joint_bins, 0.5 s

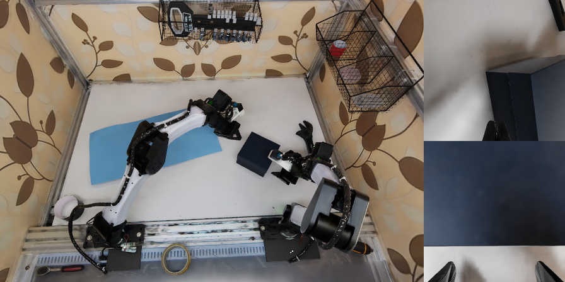R joints -28 70 23 -24 -38 -84, 230 -309 36, 52 43 -74, 81 -53 26, 70. L joints -44 142 120 -41 35 -15, 351 -159 62, -13 -67 -73, -57 -55 61, 0. Camera -140 -21 875, 51 -3 -86, -5 -100 1

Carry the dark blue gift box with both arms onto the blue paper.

130 127 128 129 129 130 193 128 127 126 129 129 128 0
